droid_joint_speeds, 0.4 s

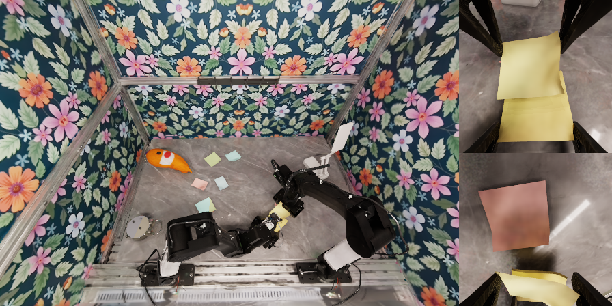R joints 26 91 61 -60 0 76, 239 -188 64, -1 0 -100, -75 -66 1, 75. L joints -75 111 43 35 -21 -13, 175 -120 31, 55 -66 -50, -78 -63 -2, 75. Camera -122 62 893, 64 0 -77, -1 -100 -1

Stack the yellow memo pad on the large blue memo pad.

[0.00, 0.00, 0.00, 0.00, 0.00, 0.00, 0.23, 0.00, 0.00, 0.00, 0.00, 0.00, 0.00, 0.23]
